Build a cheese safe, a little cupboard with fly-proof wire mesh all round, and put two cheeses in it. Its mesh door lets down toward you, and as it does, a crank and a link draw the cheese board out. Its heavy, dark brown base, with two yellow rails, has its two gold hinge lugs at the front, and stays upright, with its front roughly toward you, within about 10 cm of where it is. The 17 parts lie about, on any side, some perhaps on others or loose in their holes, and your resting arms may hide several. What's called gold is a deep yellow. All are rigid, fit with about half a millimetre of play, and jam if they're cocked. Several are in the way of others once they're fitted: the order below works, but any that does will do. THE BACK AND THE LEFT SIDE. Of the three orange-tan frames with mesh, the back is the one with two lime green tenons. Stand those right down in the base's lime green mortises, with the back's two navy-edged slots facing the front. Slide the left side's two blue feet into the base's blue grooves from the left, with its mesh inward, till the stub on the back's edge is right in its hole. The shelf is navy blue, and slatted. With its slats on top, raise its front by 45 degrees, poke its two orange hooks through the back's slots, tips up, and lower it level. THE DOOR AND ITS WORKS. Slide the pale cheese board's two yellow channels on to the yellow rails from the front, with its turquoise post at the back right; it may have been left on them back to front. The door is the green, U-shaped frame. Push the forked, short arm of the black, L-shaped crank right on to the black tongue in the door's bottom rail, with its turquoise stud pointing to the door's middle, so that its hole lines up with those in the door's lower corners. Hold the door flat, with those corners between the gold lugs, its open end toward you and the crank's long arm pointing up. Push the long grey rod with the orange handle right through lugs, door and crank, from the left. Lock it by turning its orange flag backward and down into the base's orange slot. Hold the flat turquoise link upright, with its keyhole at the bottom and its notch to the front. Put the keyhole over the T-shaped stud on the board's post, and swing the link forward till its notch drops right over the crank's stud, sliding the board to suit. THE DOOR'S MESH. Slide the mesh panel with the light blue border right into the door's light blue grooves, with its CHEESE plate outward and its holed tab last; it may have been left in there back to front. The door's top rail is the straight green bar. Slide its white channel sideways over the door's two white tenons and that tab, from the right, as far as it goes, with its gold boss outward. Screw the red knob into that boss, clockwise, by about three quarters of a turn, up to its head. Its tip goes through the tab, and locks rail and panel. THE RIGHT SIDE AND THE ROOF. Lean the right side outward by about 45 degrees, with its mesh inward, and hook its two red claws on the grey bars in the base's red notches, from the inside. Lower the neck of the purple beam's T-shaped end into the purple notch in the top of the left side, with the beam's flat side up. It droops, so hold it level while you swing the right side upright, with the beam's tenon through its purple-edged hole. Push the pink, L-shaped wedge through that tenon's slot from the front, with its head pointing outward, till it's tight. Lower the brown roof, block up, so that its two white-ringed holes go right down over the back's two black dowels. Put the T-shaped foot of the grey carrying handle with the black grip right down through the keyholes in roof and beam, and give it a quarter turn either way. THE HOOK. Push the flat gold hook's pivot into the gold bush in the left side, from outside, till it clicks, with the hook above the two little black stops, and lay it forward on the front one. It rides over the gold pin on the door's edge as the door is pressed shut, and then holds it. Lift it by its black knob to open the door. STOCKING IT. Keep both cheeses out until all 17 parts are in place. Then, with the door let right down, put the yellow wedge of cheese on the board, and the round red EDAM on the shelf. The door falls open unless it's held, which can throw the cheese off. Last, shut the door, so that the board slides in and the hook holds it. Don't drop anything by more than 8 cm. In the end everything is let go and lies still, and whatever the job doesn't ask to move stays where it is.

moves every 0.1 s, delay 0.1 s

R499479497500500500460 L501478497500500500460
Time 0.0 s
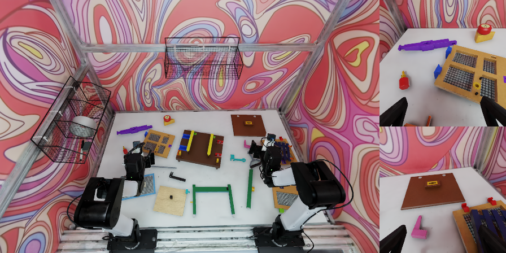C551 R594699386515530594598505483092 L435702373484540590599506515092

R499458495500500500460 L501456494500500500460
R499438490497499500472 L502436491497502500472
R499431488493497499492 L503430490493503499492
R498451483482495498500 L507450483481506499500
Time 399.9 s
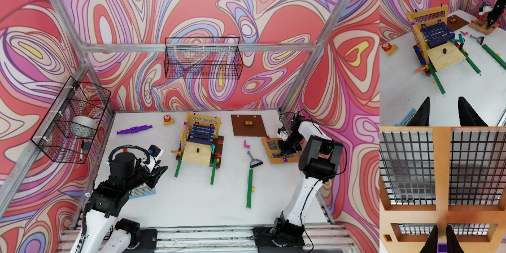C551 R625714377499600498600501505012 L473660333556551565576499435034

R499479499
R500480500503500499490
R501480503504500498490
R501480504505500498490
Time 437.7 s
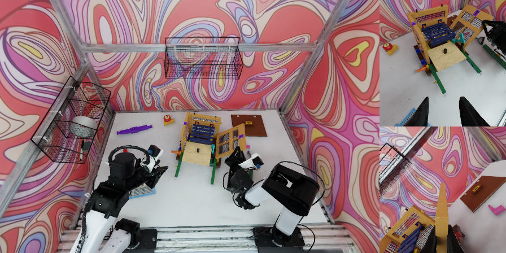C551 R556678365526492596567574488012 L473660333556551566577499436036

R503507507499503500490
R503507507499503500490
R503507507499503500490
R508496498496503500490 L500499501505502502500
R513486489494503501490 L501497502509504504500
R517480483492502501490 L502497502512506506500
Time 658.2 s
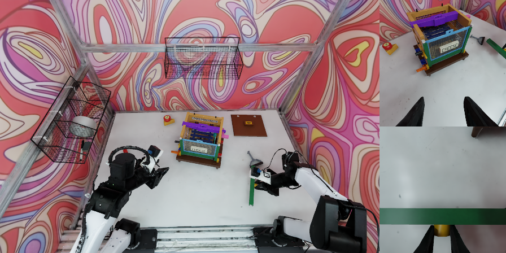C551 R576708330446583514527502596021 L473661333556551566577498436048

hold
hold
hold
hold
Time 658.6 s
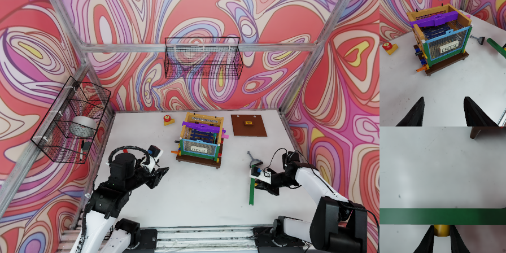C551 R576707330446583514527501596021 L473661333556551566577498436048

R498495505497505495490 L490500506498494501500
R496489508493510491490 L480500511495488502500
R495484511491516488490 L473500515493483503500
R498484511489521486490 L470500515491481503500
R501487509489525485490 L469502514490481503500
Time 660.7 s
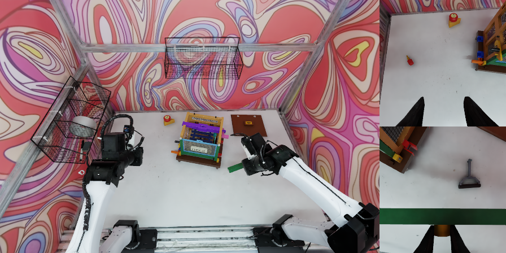C551 R565682344503591541596486524021 L443661349504571570600500494048

R500477526522527505490
R501481523518521503490
R500481523518519504490
R501481522518517505490
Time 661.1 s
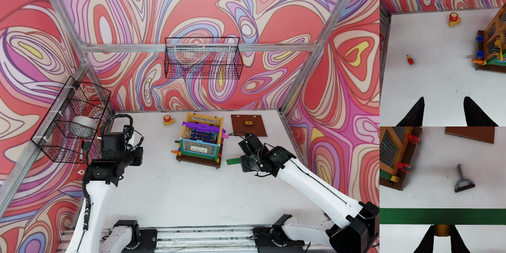C551 R564679346508587549599488505021 L442661349504572570600500494048

R500482522518516505490
R500484519516513503490
R500484518515512504490
R500483518515512504490
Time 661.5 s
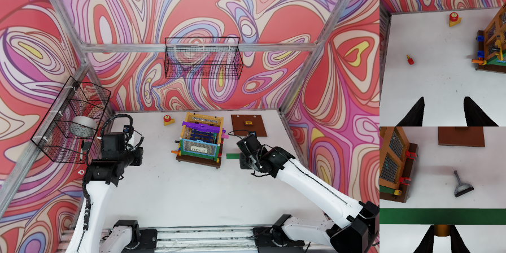C551 R563676349510583555599492493021 L442661349504572570600500495048

R500482518516513505490
R500481518517513505490
R501483516515510504490
R502485515513508502490
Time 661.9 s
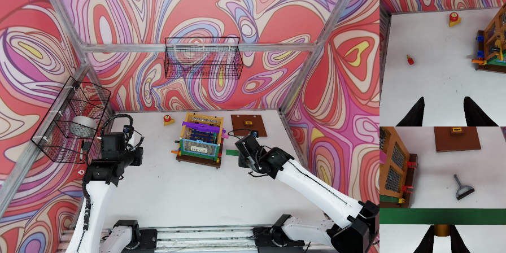C551 R562674350511579560599498484021 L442661349504572570600500495048

R503487513511506501490
R503490512509505500490
R503490511509504499490
R503491511508504499490
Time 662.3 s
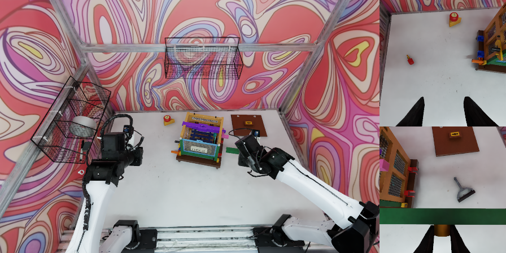C551 R562673351512578562598500481021 L442661349504572570600500495048

R502492510507503499490
R502495507505502499490
R501497504503501499490
hold
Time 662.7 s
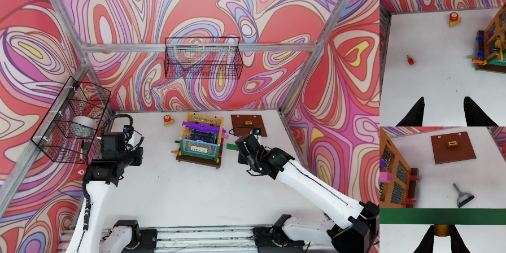C551 R563671354514573567598501479021 L442661349504572570600500495048

hold
R501502498
R500503498
R500503498
R500502498
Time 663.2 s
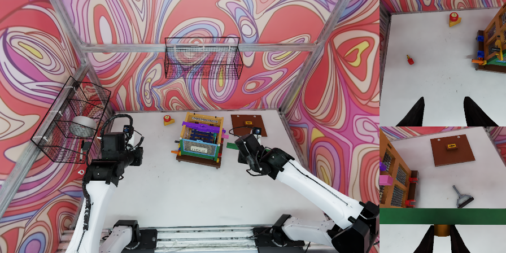C551 R563671354514573567598501478021 L442661349504572570600500495048

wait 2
R495503500
R491505500
R488506501
R492506502
R493504504
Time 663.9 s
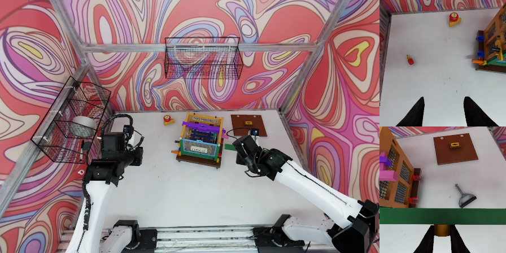C551 R560672353513573567598501481021 L442661349504572570600500495048

R493501505
R491500505
R490499506
R490496506
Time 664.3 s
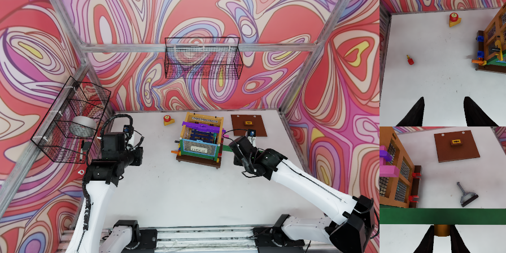C551 R558674353513574566598500481021 L442661349504572570600500495048

R493495506502502501490
R496495505
R498495505
R498496505
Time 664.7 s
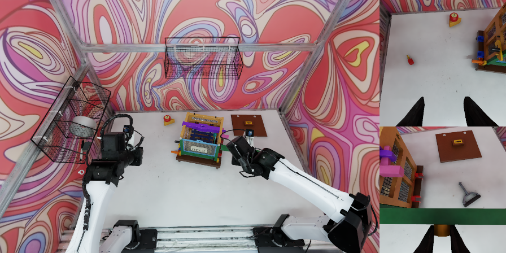C551 R557674353513574566598500480021 L442661349504572570600500495048

R498496505
R498496505
R498496504
R499498503
hold
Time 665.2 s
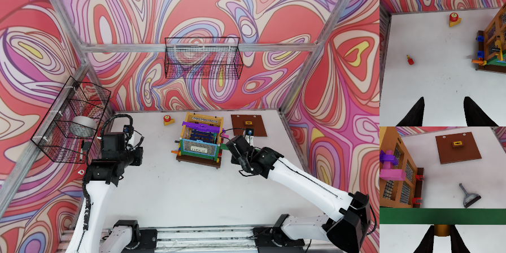C551 R556673354514573567598501479021 L442661349504572570600500495048

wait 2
R504499500
R508499500501500500490
R510499500
R508499500
R507501498
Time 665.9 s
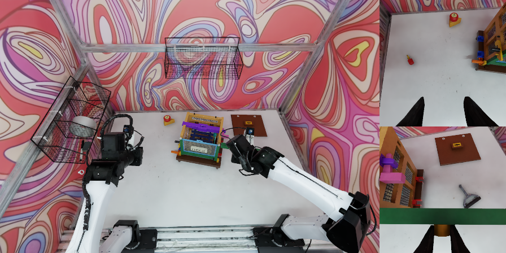C551 R557672355514572568598501478021 L442661349504572570600500495048

R501503497
R498504497
R498504497
R498504498
R497503498
R497503499
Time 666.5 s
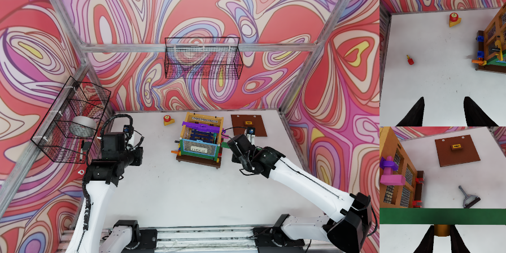C551 R557672355514572568598502478021 L442661349504572570600500495048

R497503499
R498502499
R498501499
hold
